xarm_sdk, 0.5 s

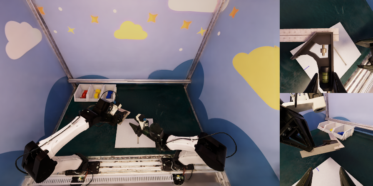R 224 -17 177, 64 75 -13, 75 -66 -9, 44. L 243 79 178, 29 -57 -77, -58 -74 33, 27. Camera -156 -26 891, 67 -5 -74, -4 -100 3
right.set_servo_cartesian([223.9, -16.6, 177.1, -143.6, -80.9, 12.8])
right.set_gripper_position(385)
left.set_servo_cartesian([243.1, 78.8, 178.4, 156.6, -33.3, -24.6])
left.set_gripper_position(234)

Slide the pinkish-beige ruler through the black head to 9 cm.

right.set_servo_cartesian([243.3, 2.0, 139.6, -179.2, -76.3, 46.2])
right.set_gripper_position(387)
left.set_servo_cartesian([232.2, 97.1, 161.8, 175.7, -29.6, -39.2])
left.set_gripper_position(0)
